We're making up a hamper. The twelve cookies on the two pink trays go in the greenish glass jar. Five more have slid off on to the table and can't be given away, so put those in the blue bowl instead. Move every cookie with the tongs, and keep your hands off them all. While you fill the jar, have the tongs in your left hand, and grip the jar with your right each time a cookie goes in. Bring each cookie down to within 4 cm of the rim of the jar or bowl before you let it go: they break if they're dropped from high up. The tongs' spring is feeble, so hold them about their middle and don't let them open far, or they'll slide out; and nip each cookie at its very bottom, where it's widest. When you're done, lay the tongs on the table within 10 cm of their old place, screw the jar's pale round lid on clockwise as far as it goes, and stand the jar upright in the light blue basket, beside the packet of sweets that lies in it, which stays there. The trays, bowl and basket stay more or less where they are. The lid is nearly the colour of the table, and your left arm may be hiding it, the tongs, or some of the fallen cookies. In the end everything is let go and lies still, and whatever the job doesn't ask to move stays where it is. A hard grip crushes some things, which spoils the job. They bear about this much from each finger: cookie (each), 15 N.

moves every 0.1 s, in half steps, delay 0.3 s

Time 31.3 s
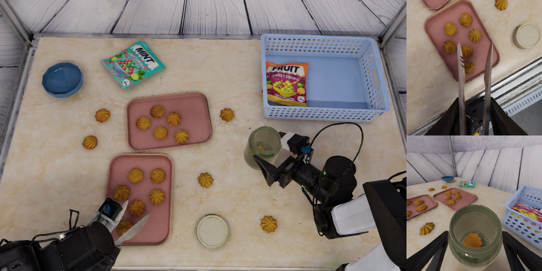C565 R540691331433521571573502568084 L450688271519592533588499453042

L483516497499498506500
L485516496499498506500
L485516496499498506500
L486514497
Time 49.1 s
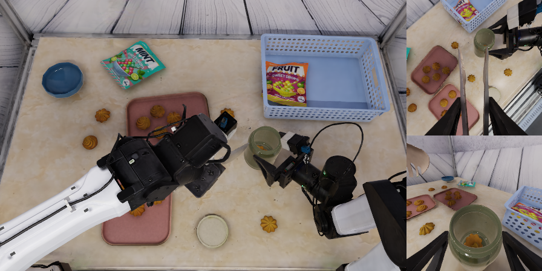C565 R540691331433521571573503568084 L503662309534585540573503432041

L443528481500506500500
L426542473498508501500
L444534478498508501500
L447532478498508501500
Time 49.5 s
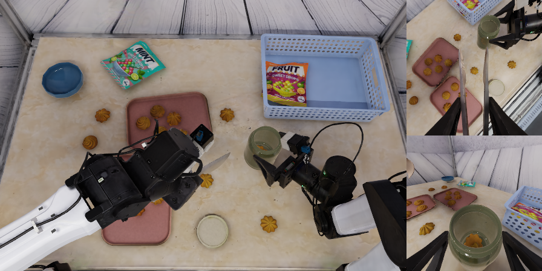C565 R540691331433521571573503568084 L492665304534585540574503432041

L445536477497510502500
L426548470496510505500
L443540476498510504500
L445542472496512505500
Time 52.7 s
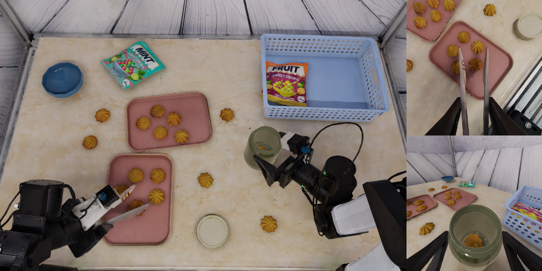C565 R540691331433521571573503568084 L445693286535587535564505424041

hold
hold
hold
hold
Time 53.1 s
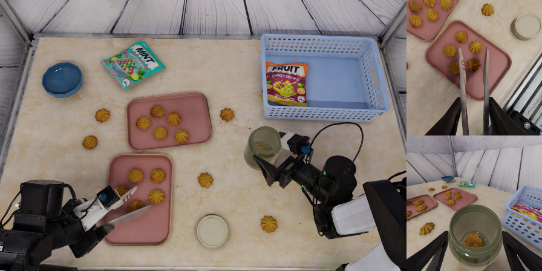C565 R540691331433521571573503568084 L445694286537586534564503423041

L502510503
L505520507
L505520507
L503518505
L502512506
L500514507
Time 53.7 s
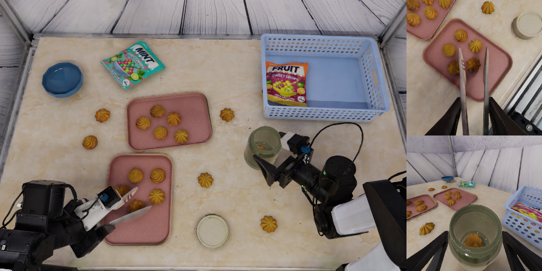C565 R540691331433521571573503568084 L446696286537587533564502423041

L499510506
L499510506
L498514504
L499516503
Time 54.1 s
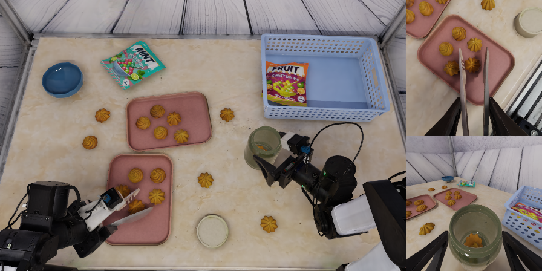C565 R540691331433521571573503568084 L446699286538587533563502423041

L499510503
L498504504
L498500504
hold
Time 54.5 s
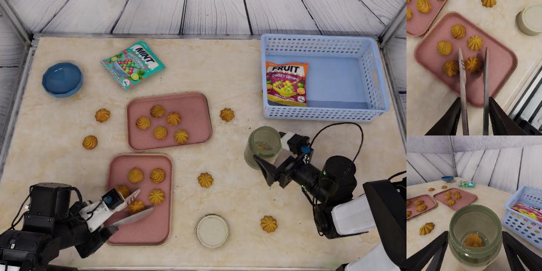C565 R540691331433521571573503568084 L446701286538586533564502423041

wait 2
L498502501499498503495
L498502501499498503495
L498500501501498502494
L496502501501498502494
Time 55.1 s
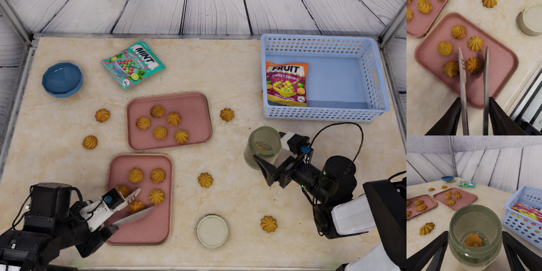C565 R540691331433521571573503568084 L446701287538586534564502423040

L496502501499498503495
L496500501501498502495
L497500499501498502507
hold
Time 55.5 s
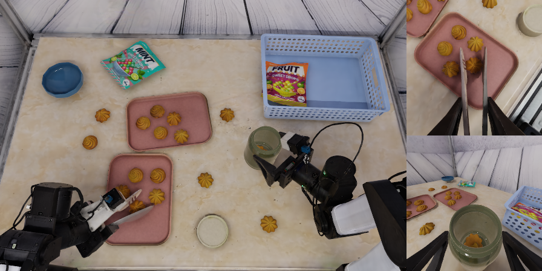C565 R540691331433521571573503568084 L446701287538586534564502423037

hold
hold
L502474499
L502448499
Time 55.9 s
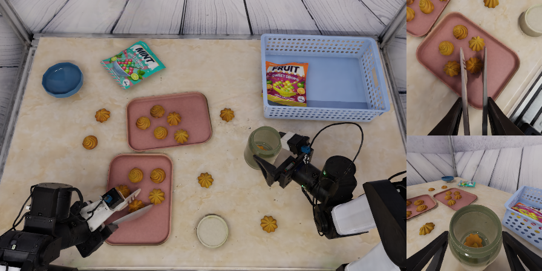C565 R540691331433521571573503568084 L446701287537586535565503424036

L530412511
L561384526
L594388538501496494500
L602404547498486494500
L592426549499480496500
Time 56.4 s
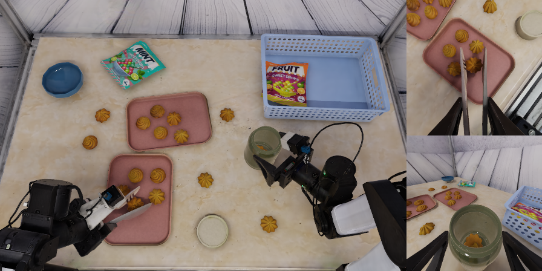C565 R540691331433521571573503568084 L448694288536587534563504422036

L580434554504478495500
L576436555509478492500
L559444547510482490500
L563444546509486489500
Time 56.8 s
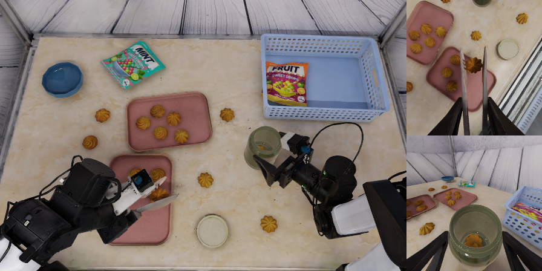C565 R540691331433521571573503568084 L464682291536588530560502420036

L569446547509488492500
L584442549509492492500
L571448544510494490500
L571448544509492489500
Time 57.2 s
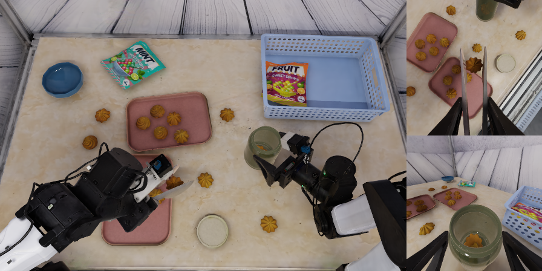C565 R540691331433521571573503568084 L473677296535588532565502424036

L574450544509492492500
L588446547509494492500
L570454539509494492500
L569458540507494493500
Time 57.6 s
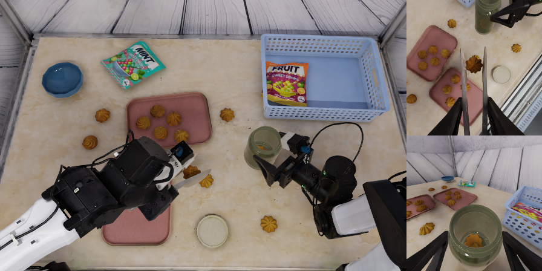C565 R540691331433521571573503568084 L484672301535587534567502425036

L573458542507496493500
L586456548505496494500
L568464536504498495500
L565468535
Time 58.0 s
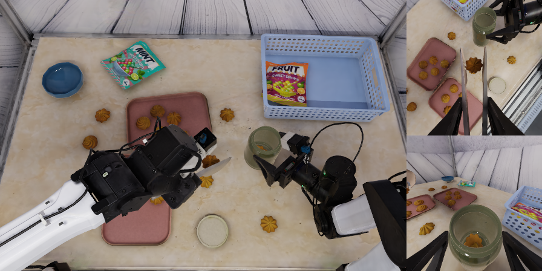C565 R540691331433521571573503568084 L495668306536586535568502426036

L567472534
L580472540
L567478531
L558488528
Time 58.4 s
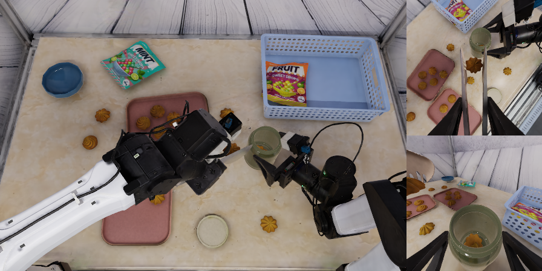C565 R540691331433521571573503568084 L506664311537586536568502427036

L549494525
L550496527
L545496523
L538496520
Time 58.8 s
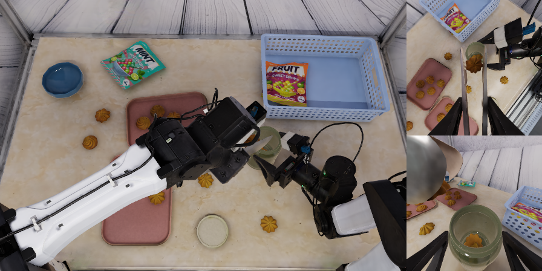C565 R540691331433521571573503568084 L517663316537586536568502426036

L530492519
L523494516
L519500514
L518504512
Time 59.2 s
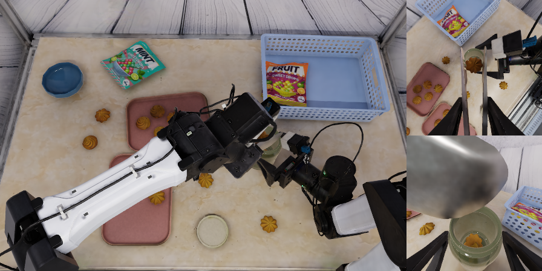C565 R540691331433521571573503568084 L523664318537586536568502427036

L521506513
L522508514505498497500
L521504513507498495500
L518502512505500497500
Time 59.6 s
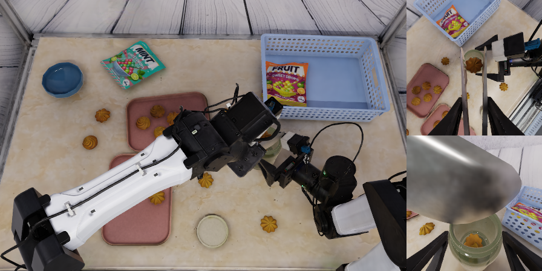C565 R540691331433521571573503568084 L524665319536586536568502427036

L515500511
L512502511
L512502511
L512500511
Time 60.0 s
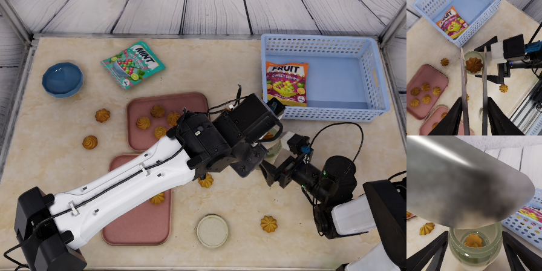C565 R540691331433521571573503568084 L525666319536586536568502427036

L510498510
L508494509
L506488505
L503488505
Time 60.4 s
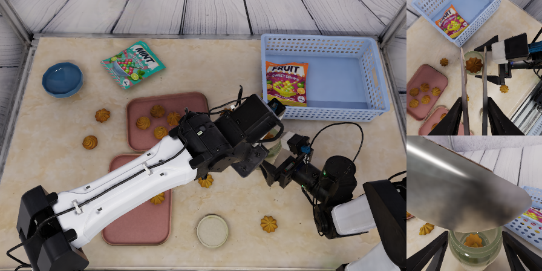C565 R540691331433521571573503568084 L526667320536586536568502427036

L502490503
L501494502
hold
hold
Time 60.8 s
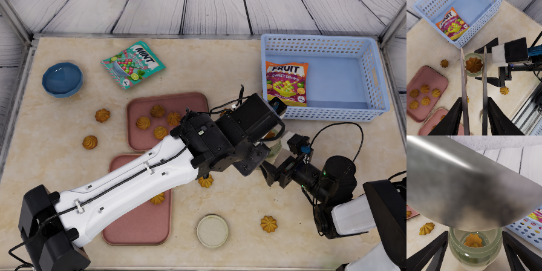C565 R540691331433521571573503568084 L527667321537585537568502427036

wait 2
L499502506
L498502511
L499502516
L499504516
L495506513
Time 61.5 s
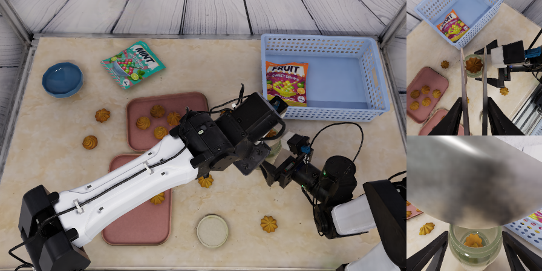C565 R540691331433521571573503568084 L527666321537585538568502427036

L492506510
L491506504
L494506502
L494506502
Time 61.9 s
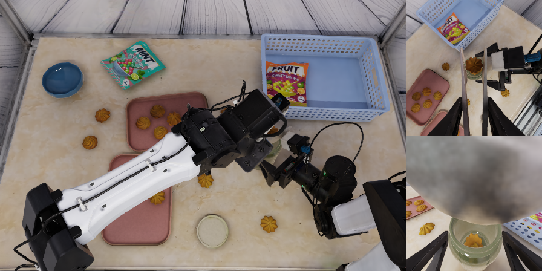C565 R540691331433521571573503568084 L528665323538584538568503426036

L494506502
L494506502
L496506501
L498506497
L499504496
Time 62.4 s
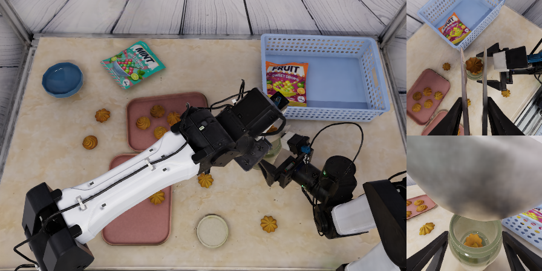C565 R540691331433521571573503568084 L527665323537584539568503427036

hold
hold
hold
hold
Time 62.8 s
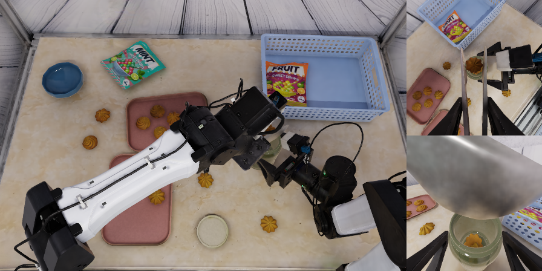C565 R540691331433521571573503568084 L527666323537585538568503427036

L499500498500500500514
hold
L499500498500500500496
L500500500500500500494
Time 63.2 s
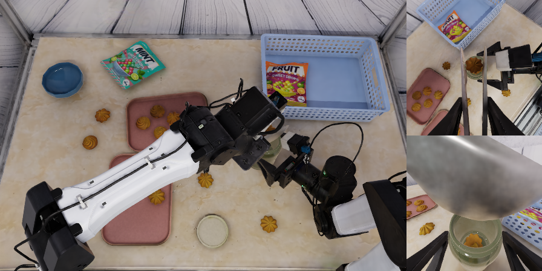C565 R540691331433521571573503568084 L527666323537585538568503427039

L500502500500500500495
hold
hold
hold
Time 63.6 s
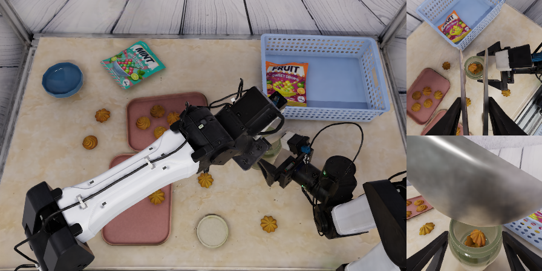C565 R540691331433521571573503568084 L527666323537585538568503427041

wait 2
L487484502
L473466504
L443464502
L420462499
L402458492
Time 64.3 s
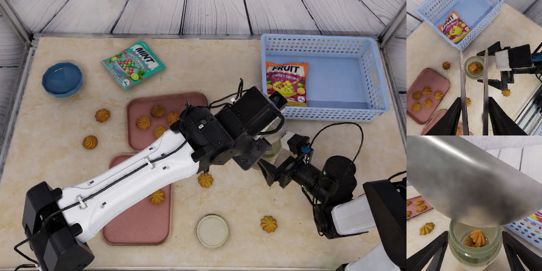C565 R540691331433521571573503568084 L527666323537585537568503427041

L404466481504500495500
L414480477505502494500
L420494475505504494500
L448492484505504494500
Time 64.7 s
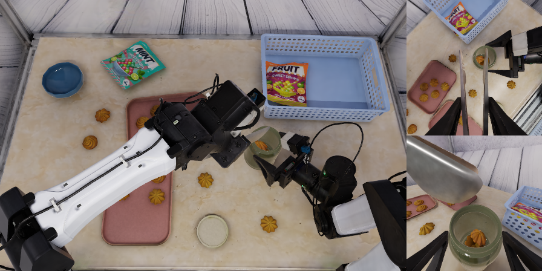C565 R540691331433521571573503568084 L514665323534587537569503428041

L450490488505504494500
L449492489506504491500
L429502481504504492500
L447494486505502494500
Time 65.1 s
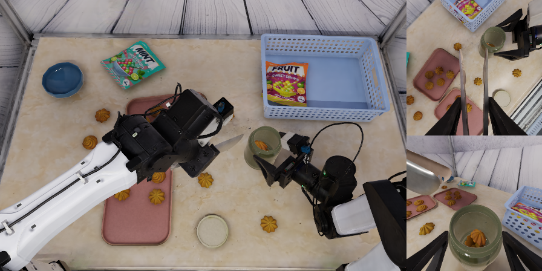C565 R540691331433521571573503568084 L501666319534587536569503428041

L452494489507506493500
L449500489505508494500
L428514486504508495500
L447504490504508495500
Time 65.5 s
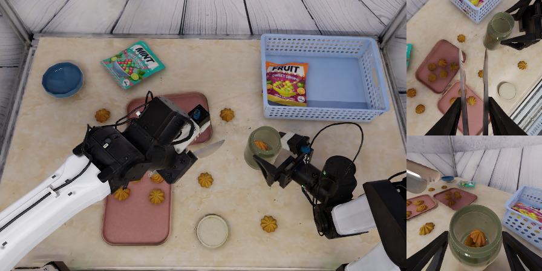C565 R540691331433521571573503568084 L490668317534587536569503428041

L452502489505512494500
L450506488504514495500
L433518483502514496500
L452508487502512496500
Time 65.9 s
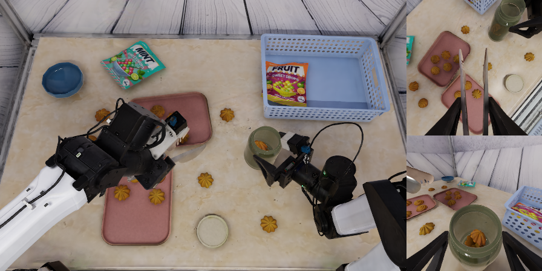C565 R540691331433521571573503568084 L479672315534587536569503428041

L455512484502514496500
L452516482502516496500
L432528479501514497500
L454516483502514496500
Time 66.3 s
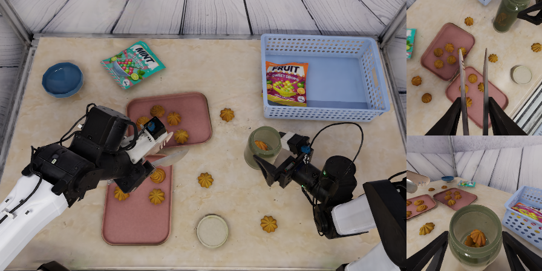C565 R540691331433521571573503568084 L469675314535587535567503426041

L460518481502516496500
L456524479501518494500
L442534479499516496500
L459522482502514496500
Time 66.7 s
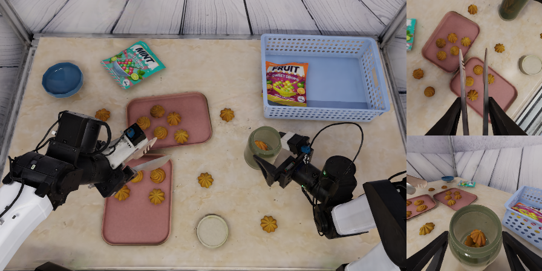C565 R540691331433521571573503568084 L459680313535587535567503425041

L476520483502516496500
L483520482503516493500
L480522485501512494500
L484518487503510493500
